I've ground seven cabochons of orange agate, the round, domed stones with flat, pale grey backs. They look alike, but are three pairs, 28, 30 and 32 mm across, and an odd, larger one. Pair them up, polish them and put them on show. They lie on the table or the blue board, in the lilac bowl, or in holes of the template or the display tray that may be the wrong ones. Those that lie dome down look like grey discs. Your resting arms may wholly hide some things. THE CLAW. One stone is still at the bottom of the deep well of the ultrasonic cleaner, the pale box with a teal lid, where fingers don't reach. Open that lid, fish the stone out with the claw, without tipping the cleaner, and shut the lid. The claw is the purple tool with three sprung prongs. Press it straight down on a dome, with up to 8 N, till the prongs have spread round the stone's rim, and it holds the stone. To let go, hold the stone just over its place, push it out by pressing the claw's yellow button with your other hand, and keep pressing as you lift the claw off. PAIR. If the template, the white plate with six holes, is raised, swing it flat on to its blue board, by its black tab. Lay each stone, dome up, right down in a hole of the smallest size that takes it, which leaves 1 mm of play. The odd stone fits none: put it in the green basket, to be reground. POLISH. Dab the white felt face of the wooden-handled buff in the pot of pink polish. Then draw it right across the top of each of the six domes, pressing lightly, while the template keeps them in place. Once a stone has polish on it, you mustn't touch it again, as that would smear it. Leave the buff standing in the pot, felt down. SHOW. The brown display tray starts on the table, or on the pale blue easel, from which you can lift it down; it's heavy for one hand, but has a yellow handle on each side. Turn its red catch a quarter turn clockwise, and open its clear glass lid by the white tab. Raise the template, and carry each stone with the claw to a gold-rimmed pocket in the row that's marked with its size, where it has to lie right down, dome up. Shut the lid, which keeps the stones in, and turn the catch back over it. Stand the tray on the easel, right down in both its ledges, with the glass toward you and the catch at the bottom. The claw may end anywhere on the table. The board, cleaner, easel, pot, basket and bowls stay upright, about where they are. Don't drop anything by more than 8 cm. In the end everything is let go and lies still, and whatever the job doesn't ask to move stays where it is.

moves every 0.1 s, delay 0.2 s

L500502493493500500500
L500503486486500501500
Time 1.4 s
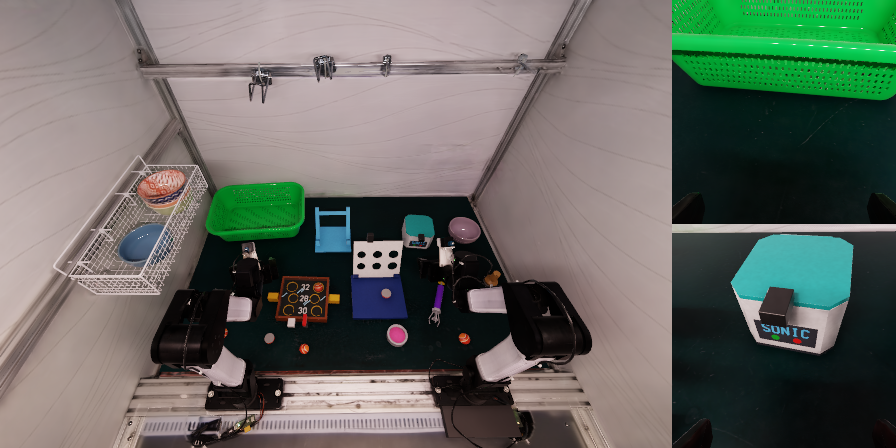C549 R580700382482549585598507516094 L429698377480545587598502522093

L513495484484504501500
L526486486485509502500
L538491487486511503500
L542499486486511503500
L537505487487508503500
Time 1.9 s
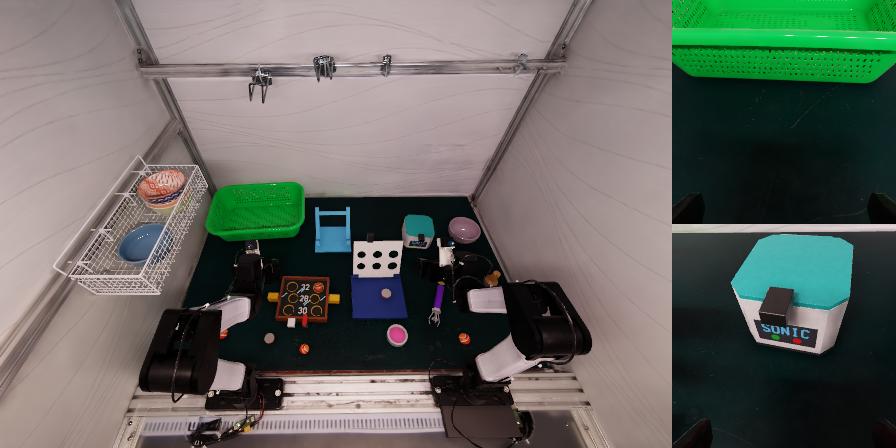C549 R580700382482549585598507516094 L436694374486555583599505513093

L535503488489506503500
L535497491492505502500
L537495493494505501500
L537496493494505501495
L536500493493505502495
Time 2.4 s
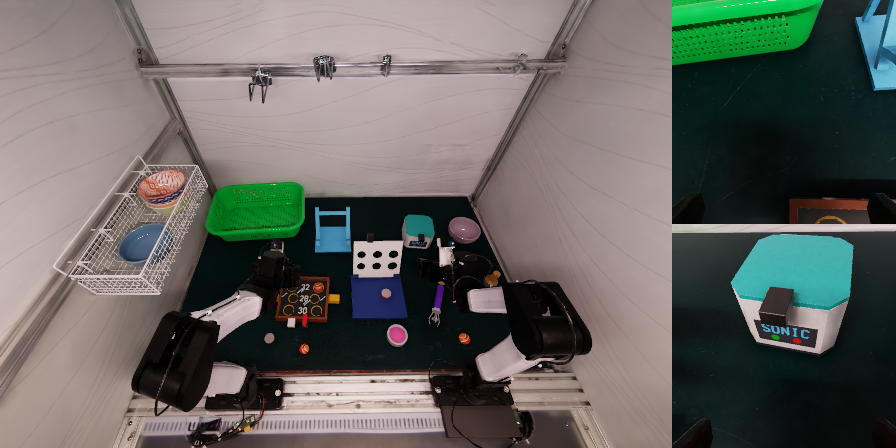C549 R580700382482549585598507516094 L453695370496564576600508498093

L537502492492505502492
L524502494494502502495
L524501494494502502492
L527501494494503502493
L536501494493505502495
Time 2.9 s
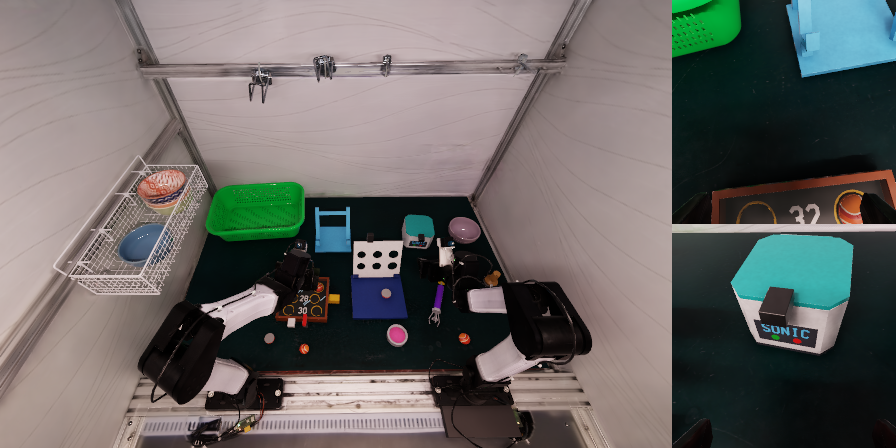C549 R580700382482549585598507516094 L470695367505570571599508485083

L527500495495503502500
L526501494494503502493
L528502492493504503495
L536502492493506503500
L528501493494504502500
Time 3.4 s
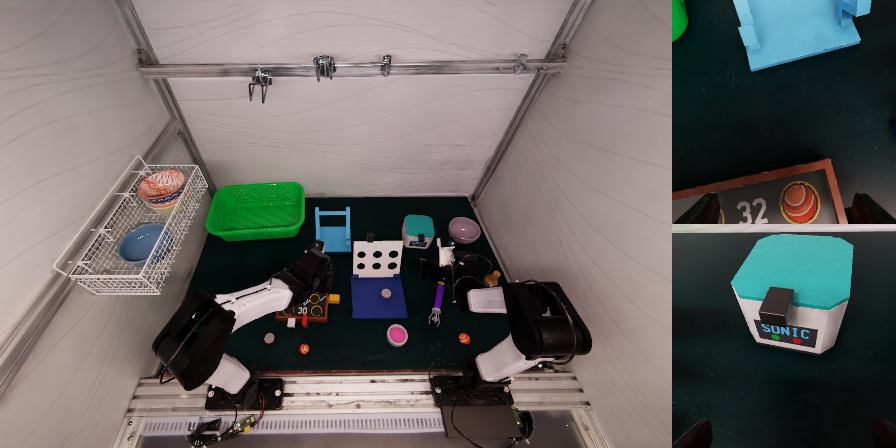C549 R580700382482549585598507516094 L483696365510575566597508476074

L526502492493504502495
L529503490492505503495
L538504489491507503494
L530504489493506502500
L528504489492506502492
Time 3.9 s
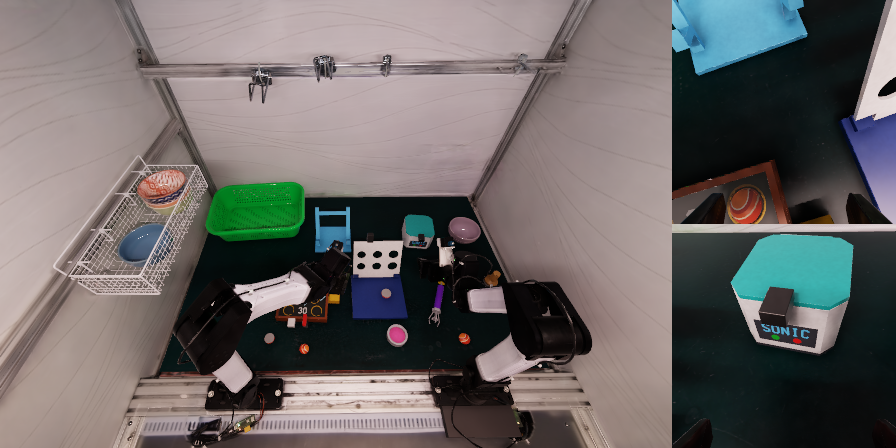C549 R580700382482549585598507516094 L499696363515580558594508466068

L530504488491507503492
L539504489490509503495
L529504488492507502500
L527505487491508503495
L528505486490508504495
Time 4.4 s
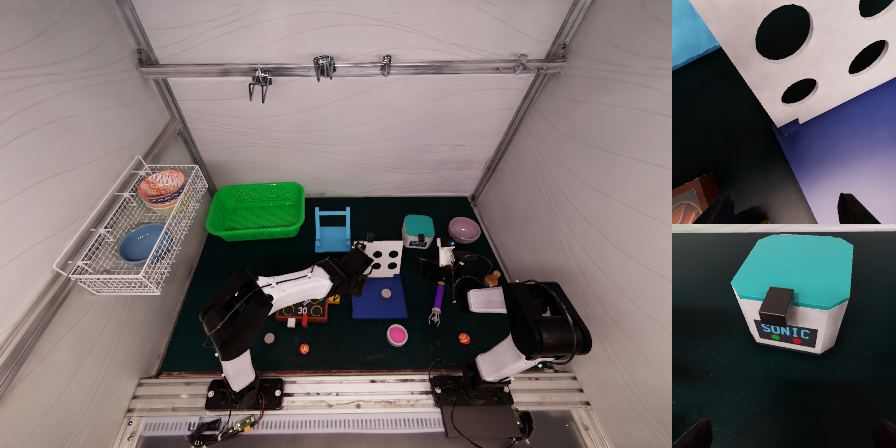C549 R580700382482549585598507516094 L512697360519584551590506456059

L533504489490509503495
L537504486489512503492
L534504485489512504493
L526504488491510504500
L522505489492509504500
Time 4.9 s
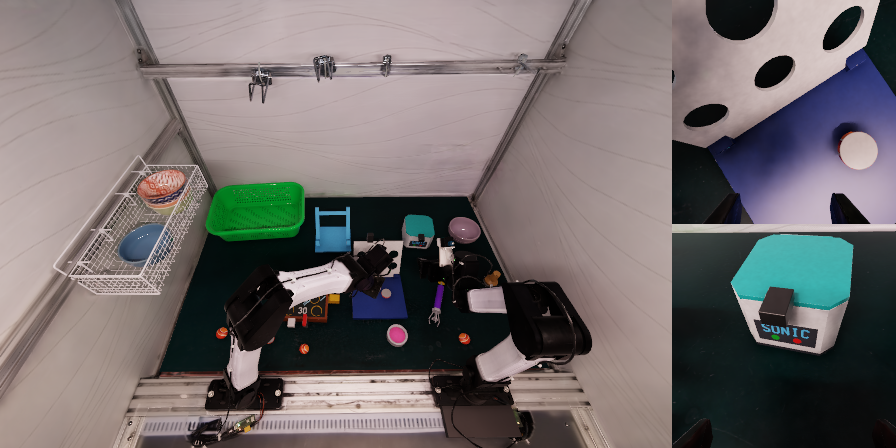C549 R580700382482549585598507516094 L526698358524588541584502446049

L517505491493508503500
L517504494494507503500
L513504494496507503500
L511505494497505502500
L508506494498504502500
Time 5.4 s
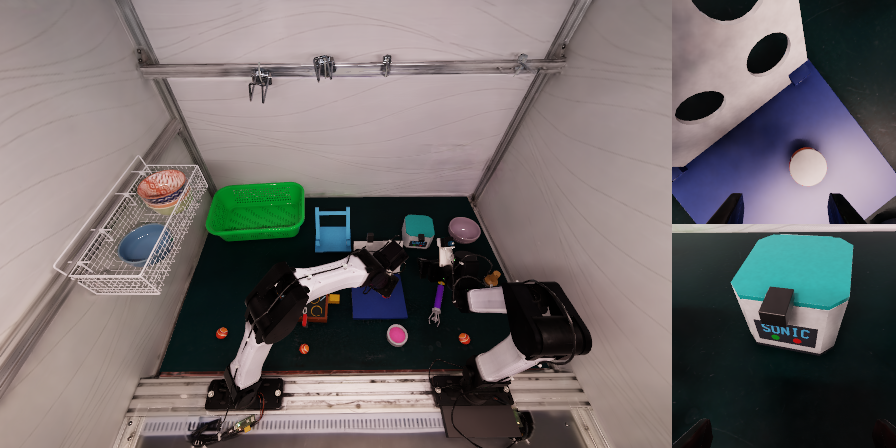C549 R580700382482549585598507516094 L536698357527590533579498439048

L508506496499503502500
L509506498
L507505498
L505506497
L502507497
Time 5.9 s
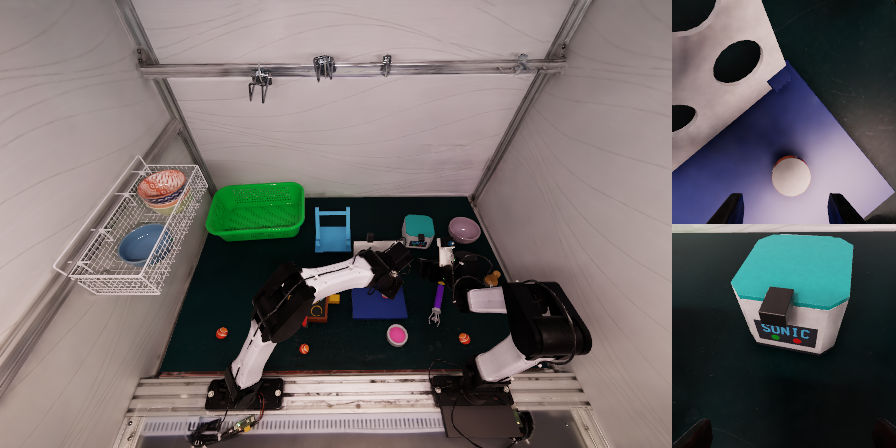C549 R580700382482549585598507516094 L540699356528591531578497437048

L502506497
L501506498
L500506498
L500506498
L500506498
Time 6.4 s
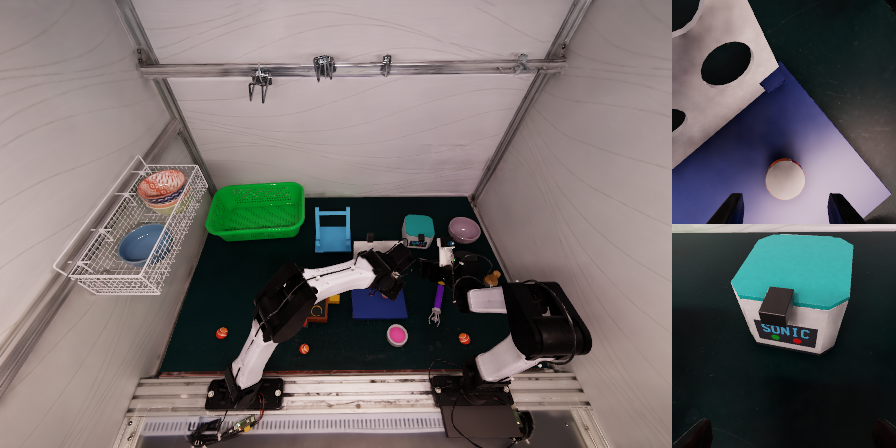C549 R580700382482549585598507516094 L541700355529591531577497437048

L500506498
L500505499
L499503499
hold
hold
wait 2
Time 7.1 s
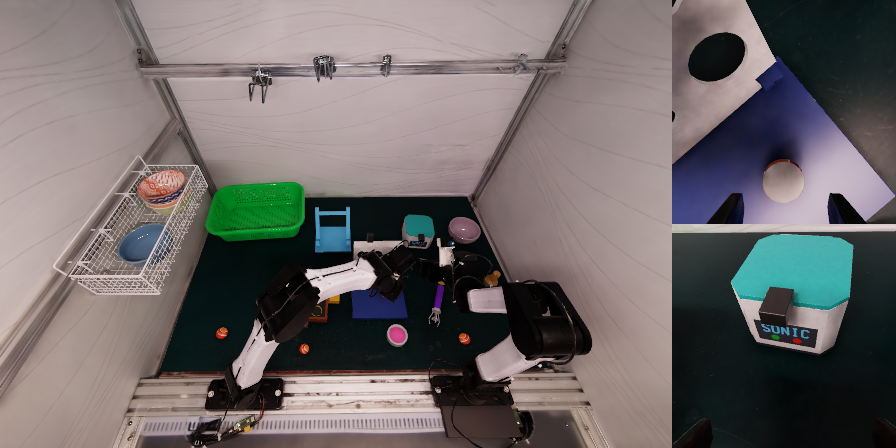C549 R580700382482549585598507516094 L541702355527591530577498436048

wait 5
L500506501499500502500
L500512501498500503500
L501516501497500504500
L500516501497500504500
L499514500498500503500
L500511501
L500511501
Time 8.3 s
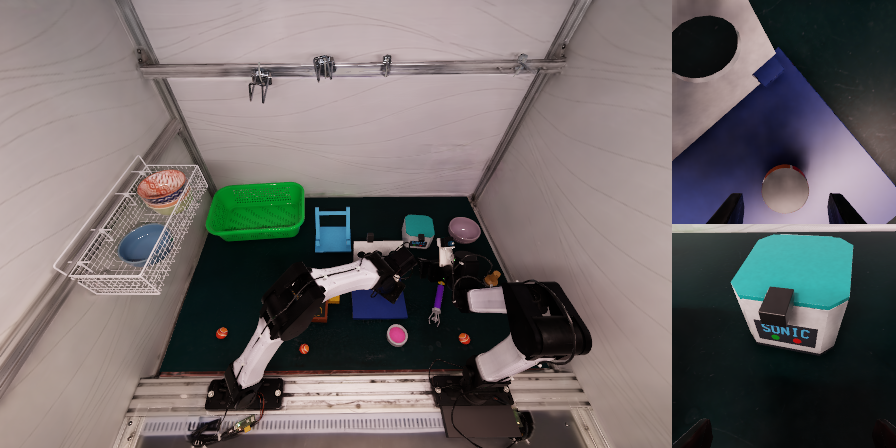C549 R580700382482549585598507516094 L541706355523593528577500436048

L500513501499500501500
L500512501
L500513501
L501512501
L501510501
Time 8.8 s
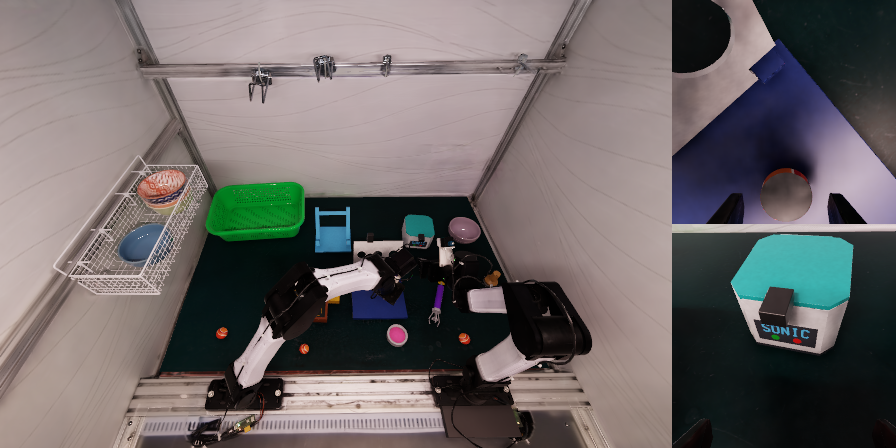C549 R580700382482549585598507516094 L540708354523594527577500436048

L500509501
L500509501
L499509500
L499509500
L499508500
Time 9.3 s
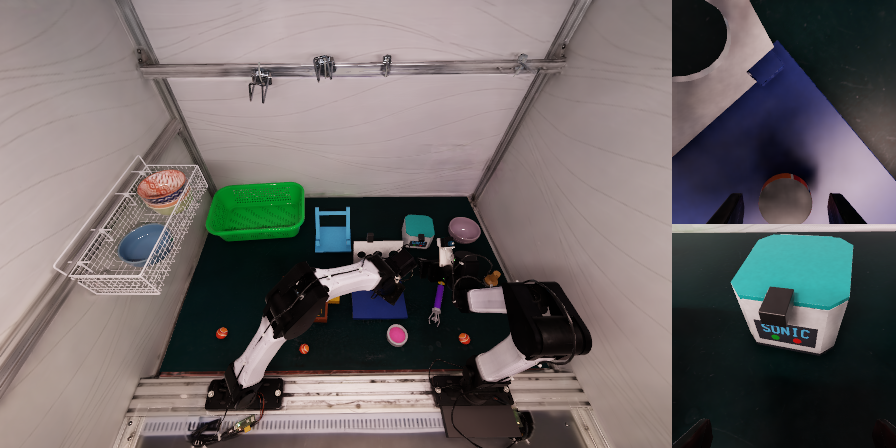C549 R580700382482549585598507516094 L541709355523593527577500436048

L499505500
L499502500
hold
hold
hold
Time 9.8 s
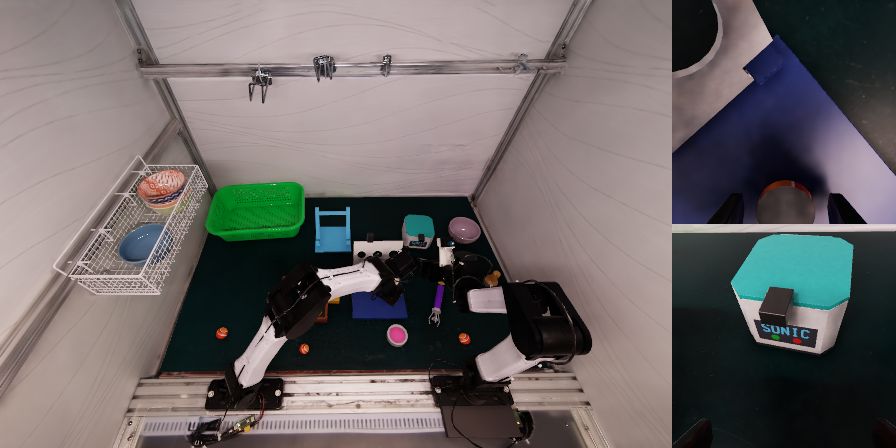C549 R580700382482549585598507516094 L541711355522594527577500436048

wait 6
L501498500500500500495
L501499500500500500495
L501499500500500500492
L500498500500500500492
L500498500500500500492
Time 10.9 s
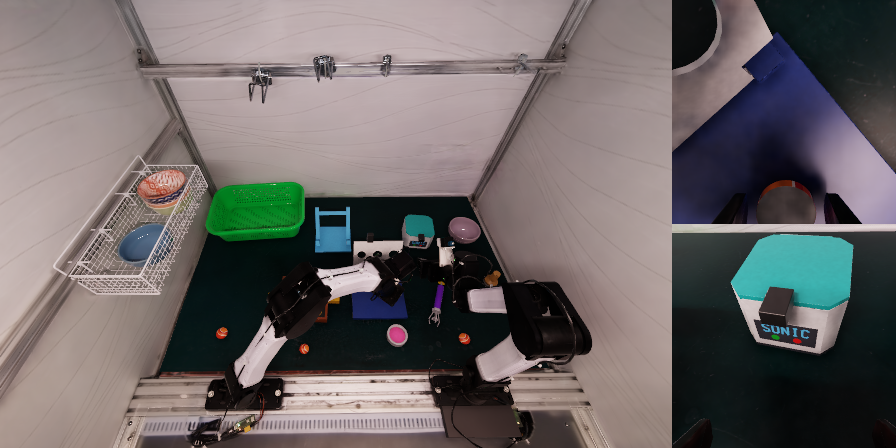C549 R580700382482549585598507516094 L541711355522594527577500436042

L500498500500500500492
L500499500500500500492
L500498500500500500492
L500499500500500500495
L500499500500500500495
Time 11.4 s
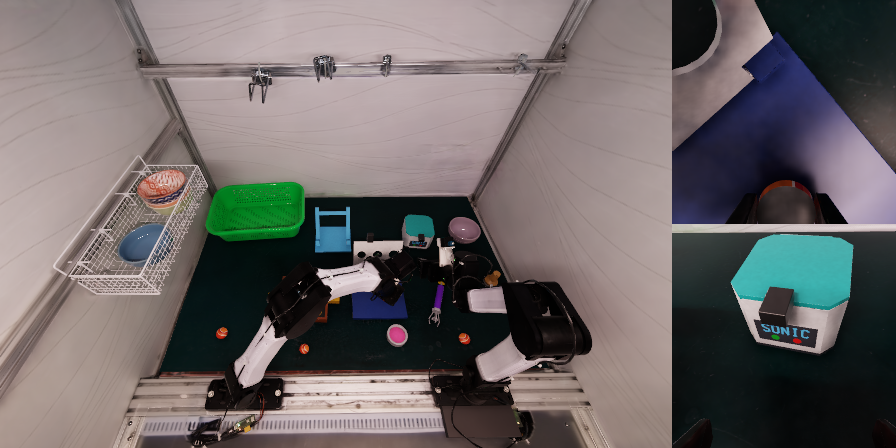C549 R580700382482549585598507516094 L541711355522594527577500436032

L500487500500500500506
L500476500
R500491500 L487470502
R500482500 L475468505
R500475500 L467470505
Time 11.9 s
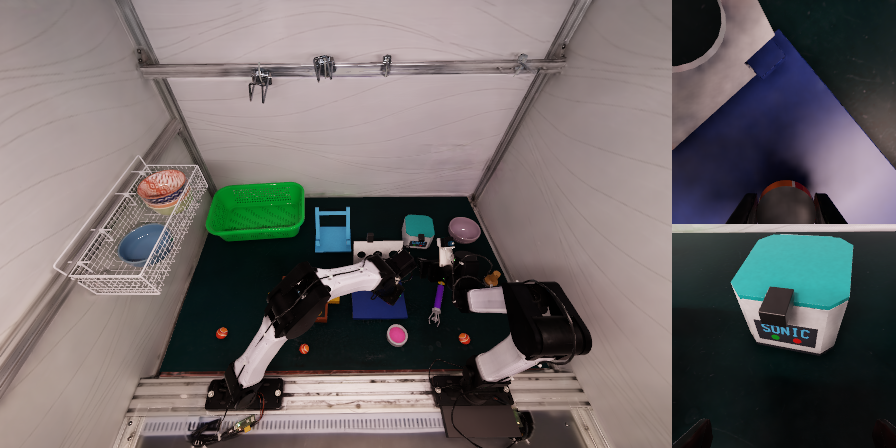C549 R580700382482550585598507516094 L540709354521594526577501436031

R496463503500500500500 L459474508
R491459503498501500500 L457481507
R488458501495501500500 L455485505
R490473497494501500500 L470488504
R488479495491502499500 L473486506502501497500
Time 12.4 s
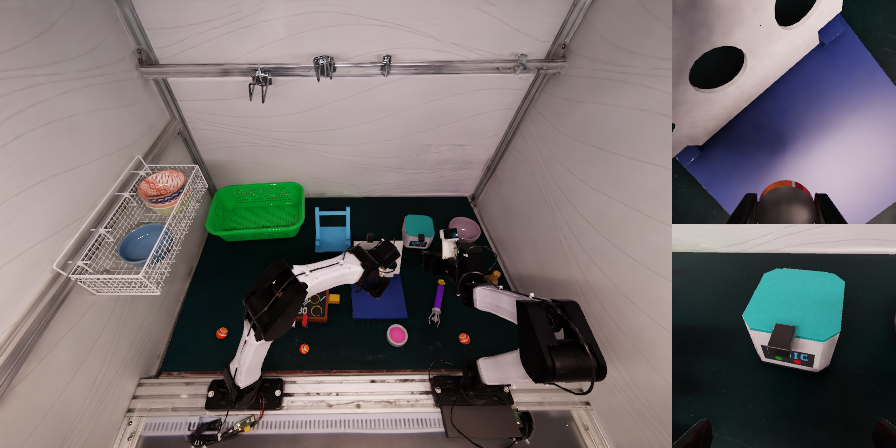C549 R579685383482548586598506517094 L524701356519595526577501437031

R484481493488503499500 L471486506502501497500
R478471495488503499500 L463485506502501498500
R484471496492503500500 L470485507503501497500
R484474494491504499495 L472485506503502497500
R481481492489505499495 L472488503502502498500
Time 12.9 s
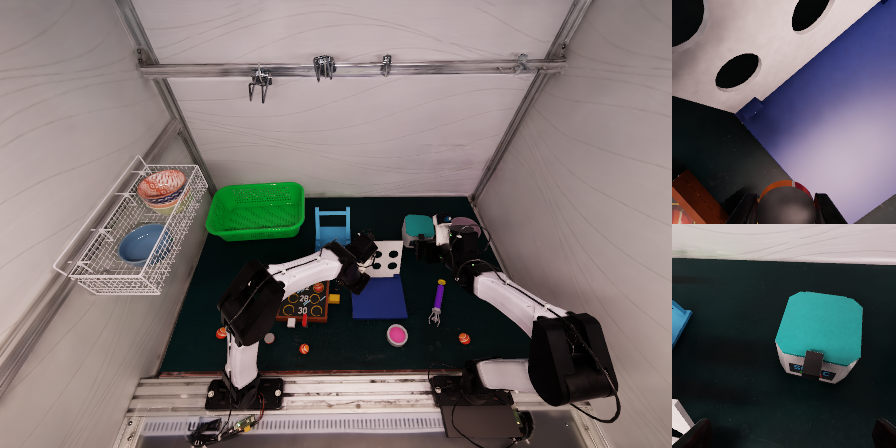C549 R570673385482554582598507517094 L510698358519595526578501438031

R472476494488504499492 L467488504502502498500
R479482496490504499494 L474489504502501498500
R480489496489505498492 L475489503
R477495494487506497492 L477491501
R468490495487505497492 L472492501
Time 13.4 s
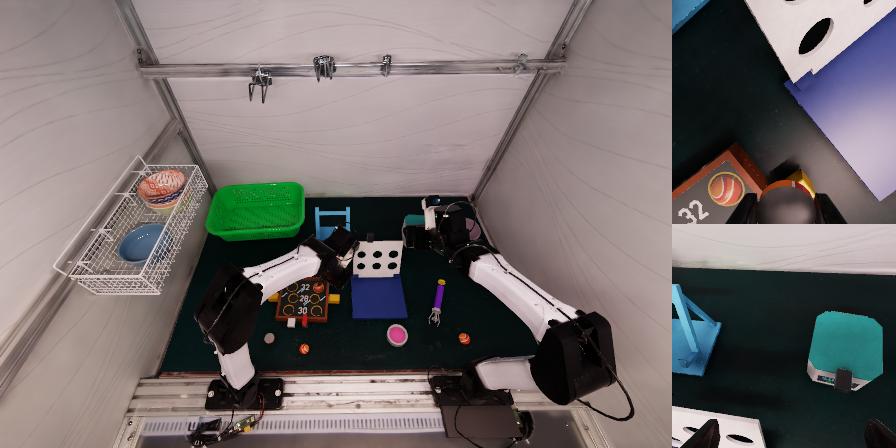C549 R561663385483560578599508515084 L500694359520594527578501438031

R476490496490505498492 L477493500
R478492495489506498492 L479493500
R476496495488507497492 L480493499
R466495496487506497492 L477493499
R477499494490505497492 L483494499
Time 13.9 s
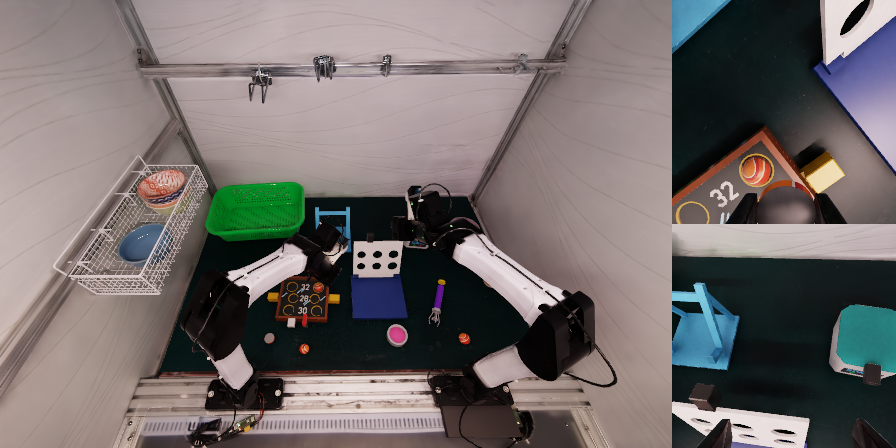C549 R546657385486569571599508512069 L491692360521594527578501437031

R481507493489505496492 L485494498
R482514493488506496492 L487496497
R479513496489505496492 L486496497
R480518494490504497492 L488496498
R488520494491504497492 L492496498
